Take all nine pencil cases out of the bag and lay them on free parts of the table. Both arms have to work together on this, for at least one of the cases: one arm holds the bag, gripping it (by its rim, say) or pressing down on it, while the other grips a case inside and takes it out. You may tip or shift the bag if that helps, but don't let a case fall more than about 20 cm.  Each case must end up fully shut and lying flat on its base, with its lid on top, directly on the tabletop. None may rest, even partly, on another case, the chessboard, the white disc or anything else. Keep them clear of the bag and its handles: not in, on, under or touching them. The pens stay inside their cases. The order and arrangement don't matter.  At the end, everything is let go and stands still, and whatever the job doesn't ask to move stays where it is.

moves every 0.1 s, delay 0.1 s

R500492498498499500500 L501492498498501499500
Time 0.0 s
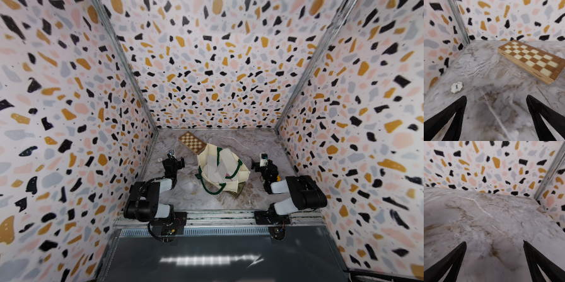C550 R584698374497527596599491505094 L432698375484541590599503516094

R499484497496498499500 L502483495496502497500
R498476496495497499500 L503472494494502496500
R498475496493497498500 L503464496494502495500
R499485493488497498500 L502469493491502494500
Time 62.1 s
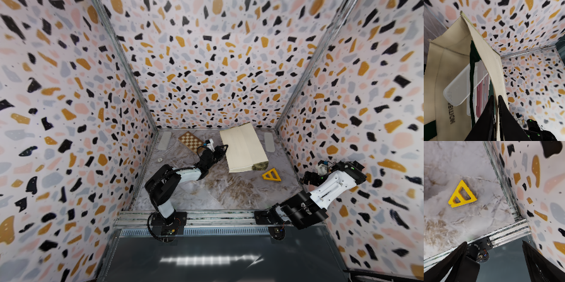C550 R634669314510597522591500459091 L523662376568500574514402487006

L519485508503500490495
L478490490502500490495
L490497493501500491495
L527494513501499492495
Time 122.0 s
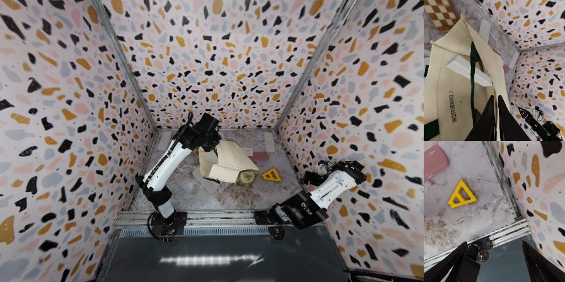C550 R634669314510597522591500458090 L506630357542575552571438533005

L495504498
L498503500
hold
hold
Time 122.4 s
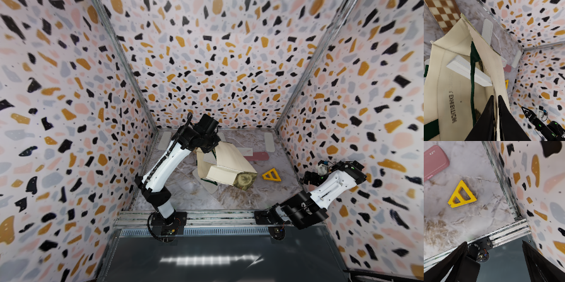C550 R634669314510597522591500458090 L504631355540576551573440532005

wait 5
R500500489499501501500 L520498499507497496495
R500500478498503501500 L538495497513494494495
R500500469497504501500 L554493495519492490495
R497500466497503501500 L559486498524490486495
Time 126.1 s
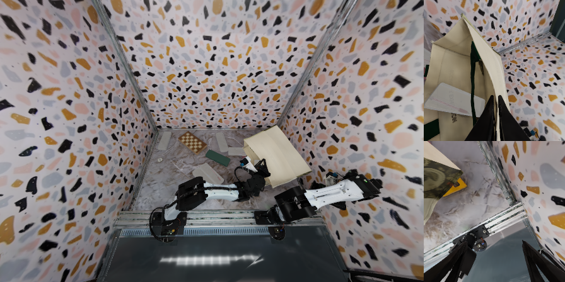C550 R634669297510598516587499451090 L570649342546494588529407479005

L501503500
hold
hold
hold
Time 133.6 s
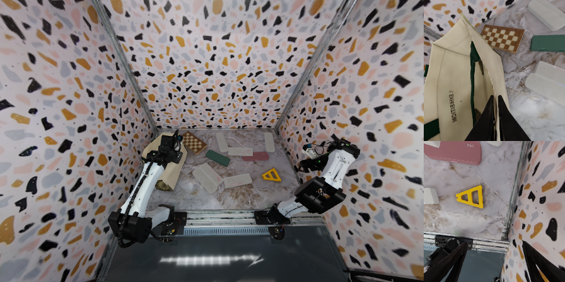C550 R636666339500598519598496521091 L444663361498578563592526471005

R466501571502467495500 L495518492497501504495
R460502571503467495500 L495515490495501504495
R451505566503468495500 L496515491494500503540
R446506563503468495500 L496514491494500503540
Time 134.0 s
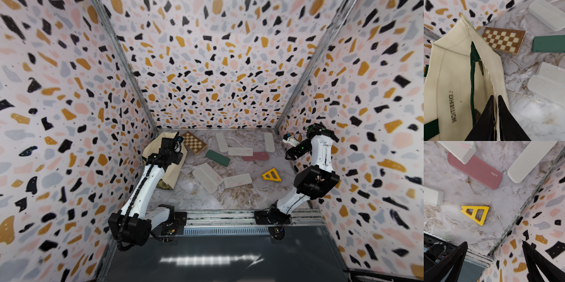C550 R622668364496598519582493556091 L444665361498576565591528470011

R441507556503469496500 L497494477495499503532
R437509552503470496500 L497472465496499503506
R433511545503471497500 L503451453498499500500
R430512540503472497500 L508437448502498497500
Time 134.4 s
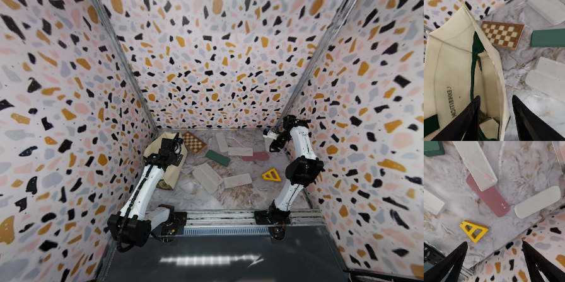C550 R601672382492598518558490581091 L445663357499578562591526469049

R426513534504472497500 L514439440502497491500
R424514529504473497500 L516446435500495486500
R422515522504473497500 L512453428498493481500
R421516518504474498500 L506455425497492478500
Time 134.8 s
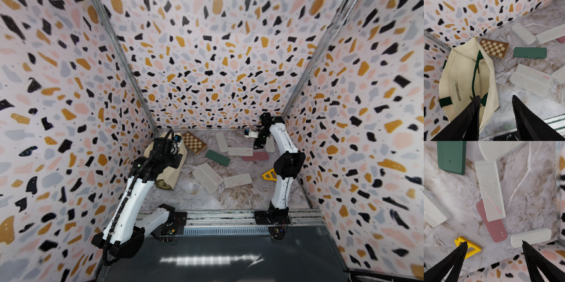C550 R574677393489598516529487595091 L453640342511571569593517468049

R450511511503483498500 L496475444495492485500
R478505508502491499500 L489494466494492493500
R500499506502498499500 L485508484494492501500
R509496507 L490511493494495504500
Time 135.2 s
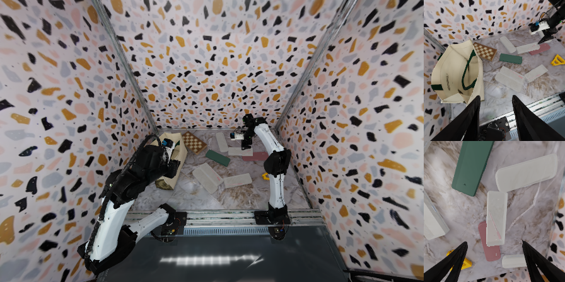C550 R555681395486598515509486599091 L455628327523567571596498471049

R508498505 L491508495496496504500
R507498504 L492506496497497504500
R506498504 L494504497499498504500
R503500502 L496502498
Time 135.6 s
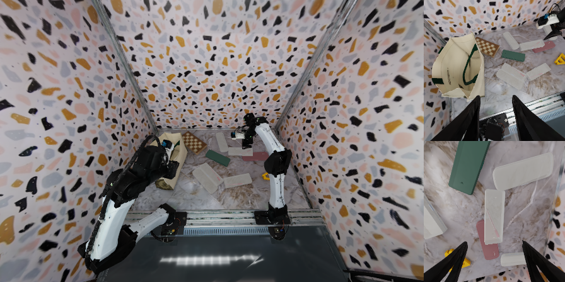C550 R556680396487598517509484598091 L453630326519570569597498475049

L498500499
R500503499
R500503499
R500502499
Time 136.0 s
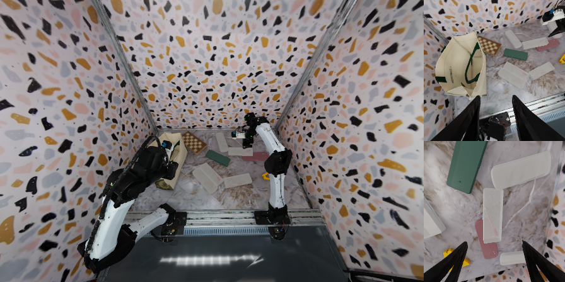C550 R557680396487598518510484598091 L452631325517571569597501476049

hold
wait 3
R499516502497501504500
R499531504494502507500
R498542507492502511500
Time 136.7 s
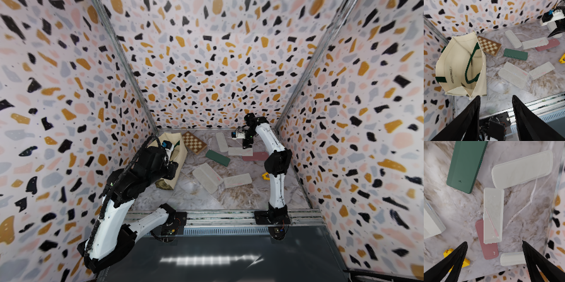C550 R557683396487598516510486598091 L453631325517571569597501475049

R496533509495502511500
R493531510496502512500
R490530510497501514500
R490534510496501515500
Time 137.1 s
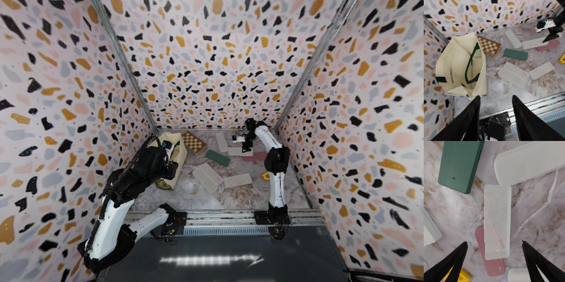C550 R559696397480598507514496599091 L453631325517571569597501475049

R492530509496501512500
R494526507498501510500
R493519505500500508500
R494516503501500507500
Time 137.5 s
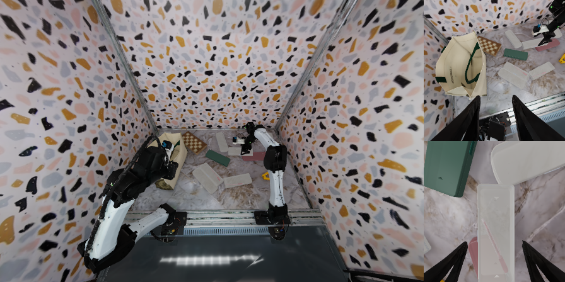C550 R558707399472596502516503599091 L453631325517571569597501475049

R495511505501500506500
R496510504501500505500
R496509504501500505500
R497509502501500504500
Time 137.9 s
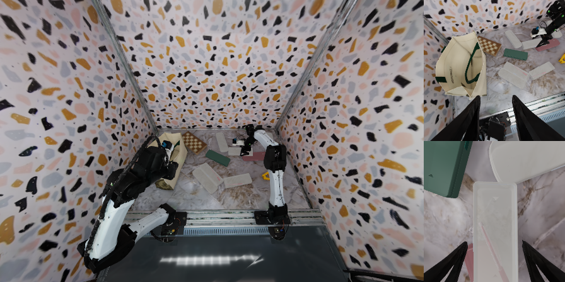C550 R558711399470595502516503599091 L453631325517571569597501475049

R497509501501500504500
R497509501501500504500
R497508501501500503500
R497505502501500503500
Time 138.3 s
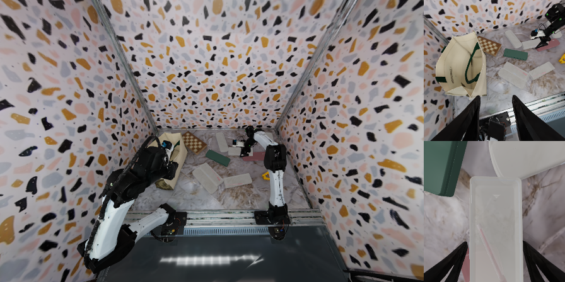C550 R559715399469595502517503599091 L453631325517571569597501475049

R497502503501499503500
R497501502501499503500
R497500501500500503495
R497499501500500503495
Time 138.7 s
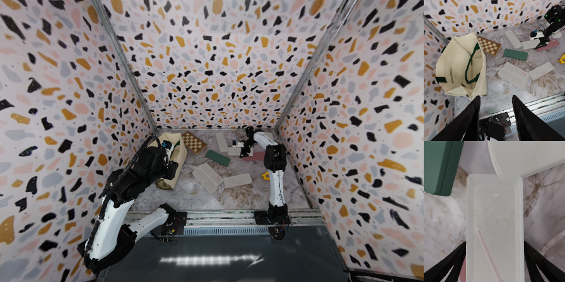C550 R559716399469595503516503599090 L453631325517570569597501475049

R497499501500500503494
R497499501500500503494
R497499501500500503494
R498499501501500502494
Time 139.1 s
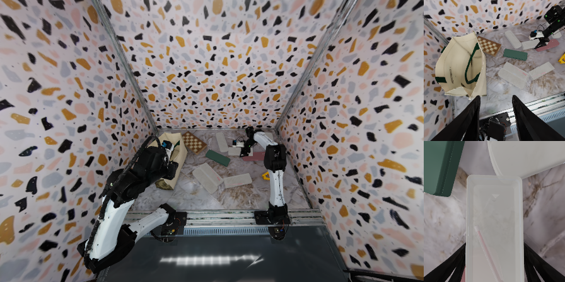C550 R558716399468595502516503599081 L453631325517570569597501475049

R498499501501500501494
R499499500500500501494
R500499499500500500494
R500500499500500500494
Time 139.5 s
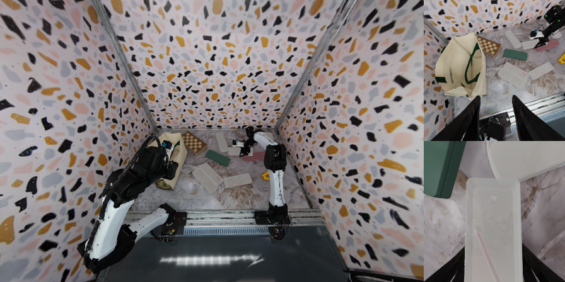C550 R558716400466594503516503599073 L453631325517570569597501475049

R501500499500500500494
R501499499500500500494
R501499499500500500495
R501499499500500499495
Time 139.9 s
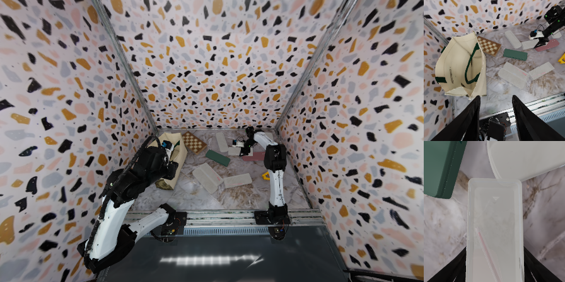C550 R558716399466594503516503599069 L453631325517570569597501475049

R501499499500500499507
hold
hold
hold
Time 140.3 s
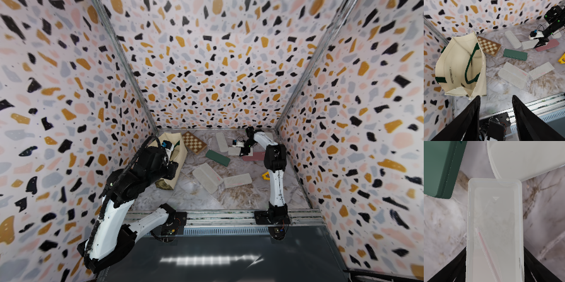C550 R558716399466594503516503599069 L453631325517570569597501475049

R501484499
R501468499
R503453502500503500500
R506441507502506501500
R516448514504517503500
R526460517503528504500
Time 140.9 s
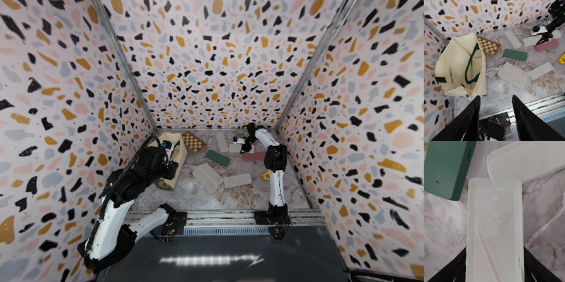C550 R559706401466594505519502598069 L453631325517570569597501475049

R532467522504536506500
R532467528506539507500
R530468534509540506500
R529467538510540506500
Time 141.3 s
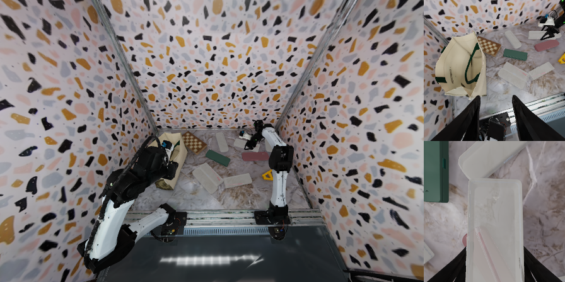C550 R569701405466593515549504587069 L453631325517570569597501475049

R531471539510541505500
R534474541510542504500
R536478541510543503500
R538481542510543502500
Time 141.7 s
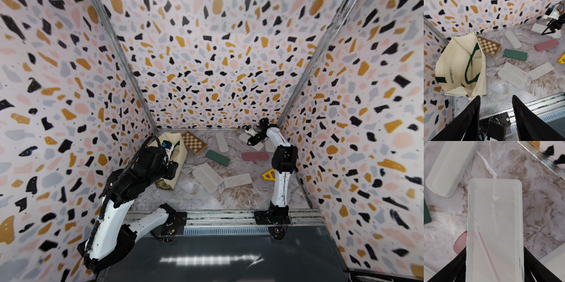C550 R579699413472592529578503562069 L453631325517570569597501475049

R539487542509543500500
R540492544509544500500
R542499546508544499500
R543506546507544499500
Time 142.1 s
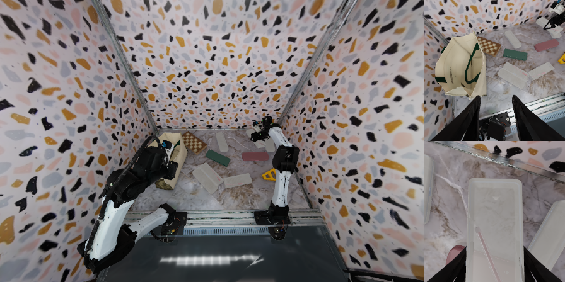C550 R589698422487590541596501527069 L453631325517570569597501475049

R539521539506539499500
R534531532505534499500
R523538522505523499500
R515540519506515498500
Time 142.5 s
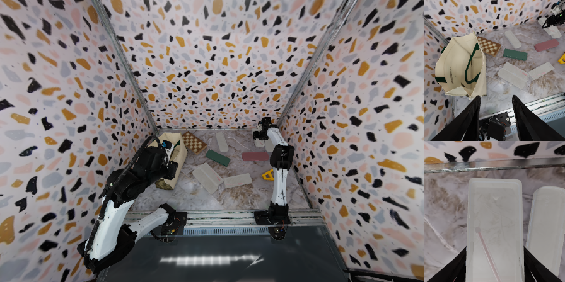C550 R599708429503591541600500494069 L453631325517570569597501475049

R509531517508509498500
R507523518509506498500
R506509520509504498500
R505501519508503498500
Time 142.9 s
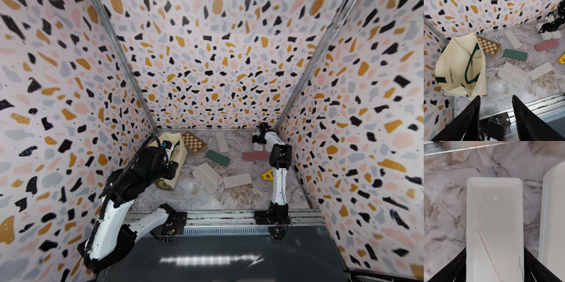C550 R600719429506591541599499487069 L453631325517570569597501475049

R505500515506503498500
R505501513505503498500
R504500512505503498522
R504501511505503498522
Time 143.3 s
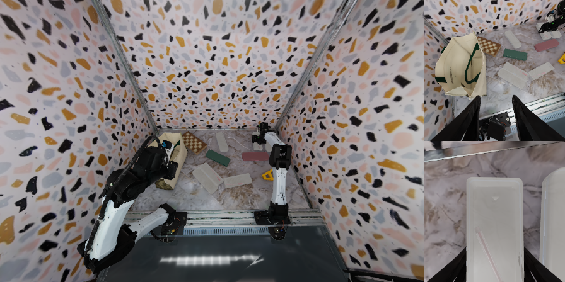C550 R601719431507590543599499486073 L453631325517570569597501475049

R504501509504502499514
R502501506
R501501503
hold
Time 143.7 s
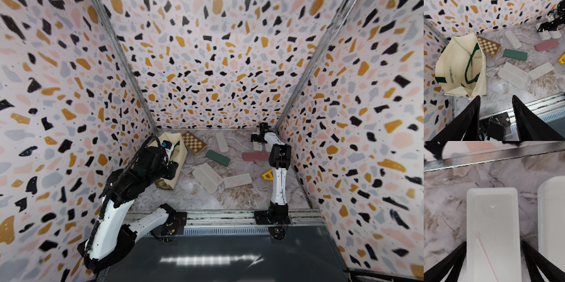C550 R601719434508588547599499484091 L453631325517570569597501475049

R499479495
R498458491
R489437482500503503500
R480417476503506505500
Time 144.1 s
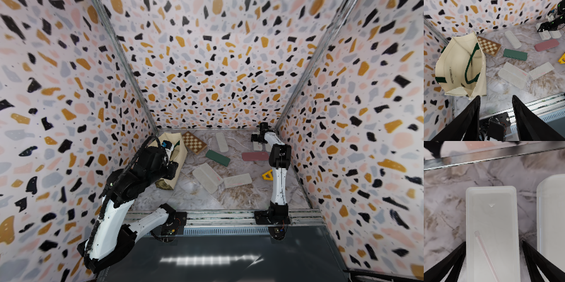C550 R602718432509589545599499483091 L453631325517570569597501475049

R470404465507510509500
R459402457509511512500
R453414447507512514500
R455426443506513516500
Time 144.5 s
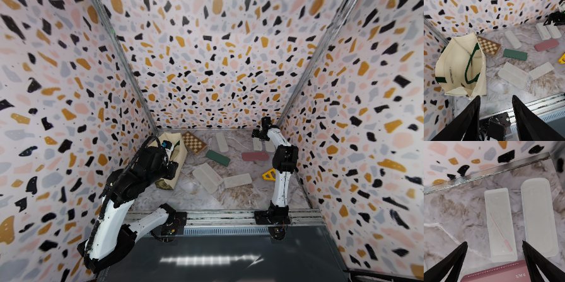C550 R595695423507587549596507474091 L453631325517570569597501475049

R460439435505515518500
R463444430504515519500
R466448425505516520500
R466450424505515521500
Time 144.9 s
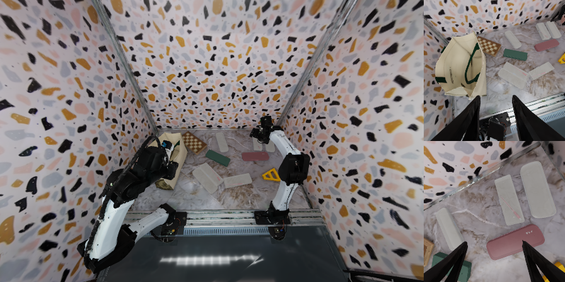C550 R583678405502585552590521461091 L453631325517570569597501475049

R469460418504515522500
R472467416504515522500
R477479413502516523500
R480486412502516524500
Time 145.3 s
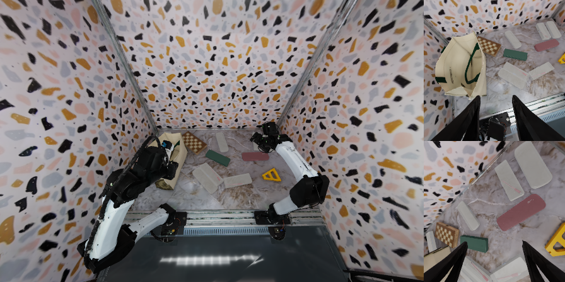C550 R574667381495582557577539450091 L453631325517570569597501475049

R485498412500516526500
R488507412500516527500
R492519415498517528500
R494527418497517528500
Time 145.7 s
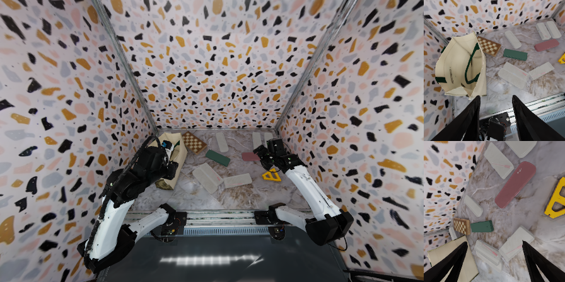C550 R570667354486578560557556440091 L453631325517570569597501475049

R496539425495517529500
R497548430494517530500
R497560439492517531500
R497566447491516531500
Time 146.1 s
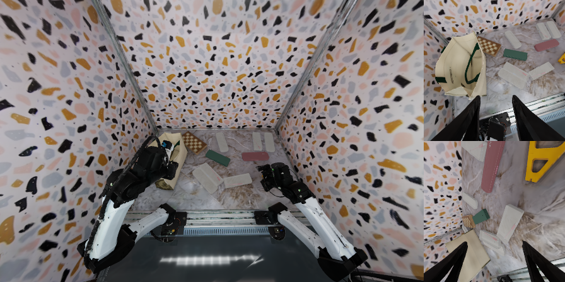C550 R569679330475573563529568432091 L453631325517570569597501475049

R497546467492512523500
R497524482494507514500
R497504494496503508500
R497501496499501504500
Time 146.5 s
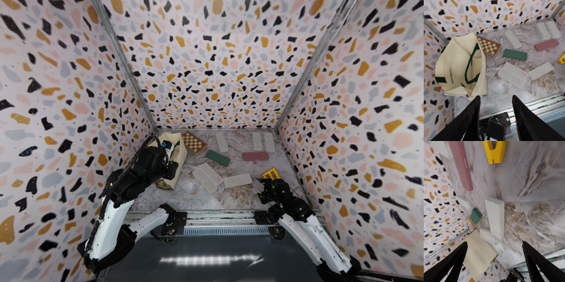C550 R569693320468571562506567426091 L453631325517570569597501475049

R497501496500499503500
R498501497
R500501497
R500502497
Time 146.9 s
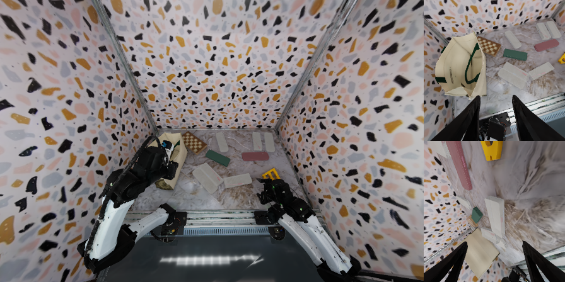C550 R568692320466571562503567426091 L453631325517570569597501475049

R500503498
R499502498
R499501499
hold
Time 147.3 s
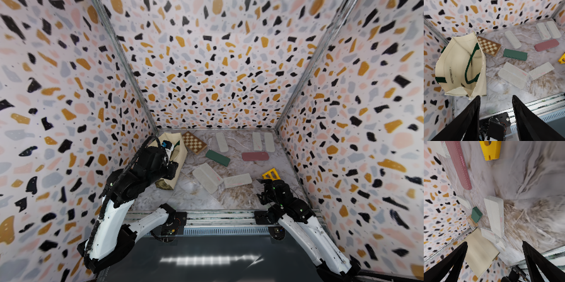C550 R568693319466571562503567426091 L453631325517570569597501475049

hold
hold
R497504508493499497500
R495508516486498495500
R492510524481497494500
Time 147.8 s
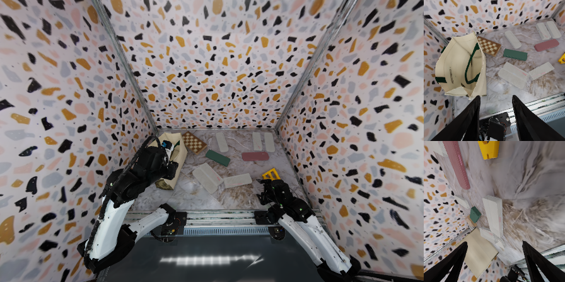C550 R568695319467575558505562422091 L453631325517570569597501475049

R488503529483495496500
R484496532487493498500
R484496533487493498500
R486499533486494497500
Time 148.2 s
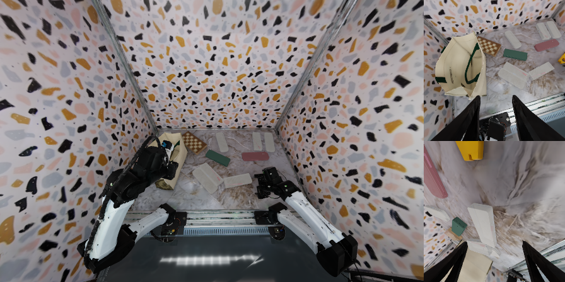C550 R566700326474590535511538408091 L453631325517570569597501475049

R488502532485495496500
R489503530484495495500
R491504529483496495500
R492506527481496495500
